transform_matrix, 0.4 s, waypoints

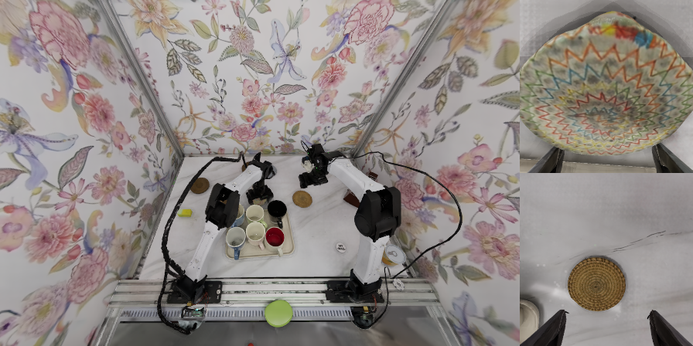R 434 -189 112, 23 6 -97, 26 -96 0, 78. L 384 55 14, -16 -7 -98, 32 -95 1, 77. Camera -62 60 793, 64 0 -77, 0 -100 0
right matrix: 0.938 0.265 0.225 0.434 0.258 -0.964 0.057 -0.189 0.232 0.005 -0.973 0.112; gripper: 0.078
left matrix: 0.933 0.322 -0.160 0.384 0.315 -0.947 -0.066 0.055 -0.173 0.012 -0.985 0.014; gripper: 0.077

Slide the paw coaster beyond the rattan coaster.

right matrix: 0.937 0.269 0.223 0.434 0.263 -0.963 0.057 -0.189 0.230 0.005 -0.973 0.113
left matrix: 0.799 0.602 0.001 0.414 0.601 -0.799 0.012 0.070 0.008 -0.009 -1.000 -0.001; gripper: 0.078
